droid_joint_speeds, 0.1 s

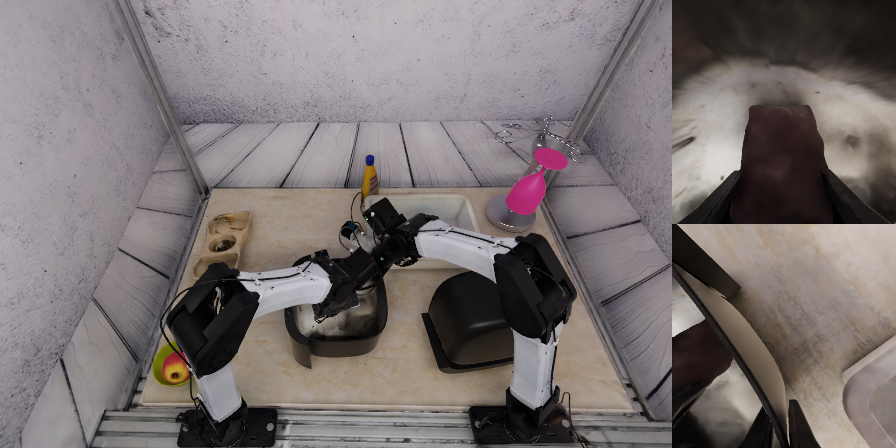R joints 38 110 82 -36 -10 -13, 345 0 101, 23 40 -89, 80 -60 -6, 9. L joints -48 99 62 -41 -19 -64, 271 83 67, 38 7 -92, 28 -96 5, 53. Camera -176 53 880, 65 2 -76, 0 -100 -3

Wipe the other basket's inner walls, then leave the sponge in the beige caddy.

[0.00, -0.01, -0.01, 0.00, 0.00, 0.00, 1.00, -0.02, -0.43, -0.11, 0.06, 0.28, 0.57, 0.85]
